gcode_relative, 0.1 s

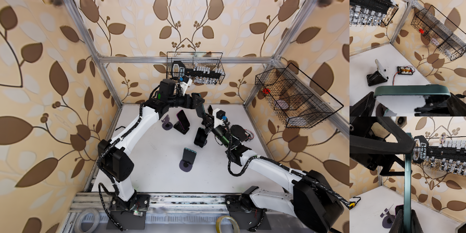R 359 -86 306, 81 57 15, 57 -82 3, 8. L 408 -43 365, 35 -89 -28, -71 -45 54, 92. Camera -58 64 798, 64 1 -77, 1 -100 0

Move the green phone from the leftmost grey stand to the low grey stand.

T1 G91 G1 X0.0 Y0.0 Z0.0 A0.0 B0.0 C0.0 S0.0
T2 G91 G1 X0.0 Y0.0 Z0.0 A0.0 B0.0 C0.0 S93.0
